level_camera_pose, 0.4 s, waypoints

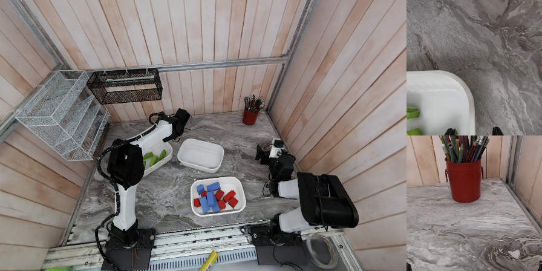R 311 678 463, 4 18 98, 100 5 -5, 95. L -223 677 558, -48 73 48, 78 12 61, 29. Camera 805, -2 78 63, 100 3 0
R578670366504518598600505495095 L444669390452573548578512561029

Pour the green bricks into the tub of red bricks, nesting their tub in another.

L442673389448573545577518561029
